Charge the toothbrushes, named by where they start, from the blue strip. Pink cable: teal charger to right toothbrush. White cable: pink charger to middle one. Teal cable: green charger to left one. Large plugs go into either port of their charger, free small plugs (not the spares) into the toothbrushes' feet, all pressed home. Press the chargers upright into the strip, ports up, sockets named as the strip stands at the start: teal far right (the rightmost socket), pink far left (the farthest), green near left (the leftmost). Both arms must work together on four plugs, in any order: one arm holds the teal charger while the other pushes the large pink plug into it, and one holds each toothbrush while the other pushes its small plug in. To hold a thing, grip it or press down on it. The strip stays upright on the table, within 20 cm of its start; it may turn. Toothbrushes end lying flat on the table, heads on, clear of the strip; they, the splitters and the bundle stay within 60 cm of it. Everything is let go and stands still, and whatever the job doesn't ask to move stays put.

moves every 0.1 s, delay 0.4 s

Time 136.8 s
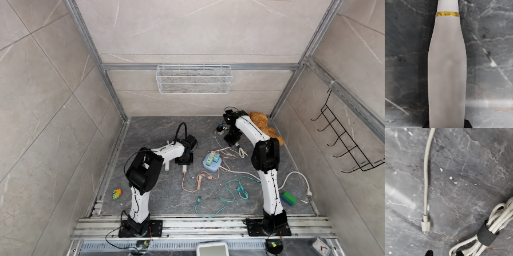C549 R565706391510600499571494570018 L491720367499598518600501501024

R499502482492500499500
R500501488495500500500
R500499494
R500500498
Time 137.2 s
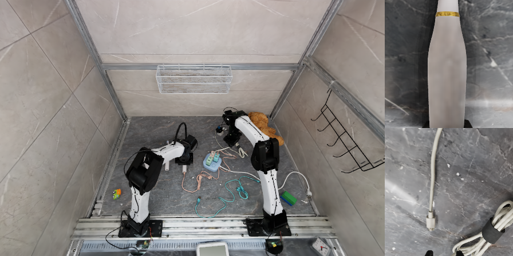C549 R564706389511599496570495571018 L491720366499598518600501501024

hold
R500498501
R500498502
R500498502
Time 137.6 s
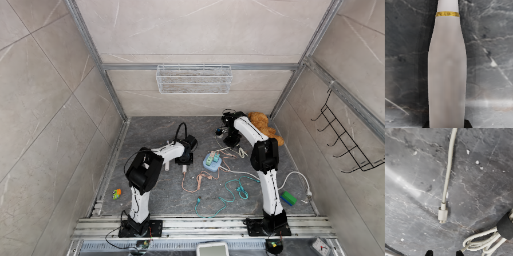C549 R564707385512599490569498572018 L491720366499598518600501501024

R500498502
R500497502
R500498502
R500498502
R500498502
R500498502
R500498502
R499498501
R499498501
R500498501
R500498501
R500498500
R500498500 L500500500500500500523
R500498500 L500500500500500500523
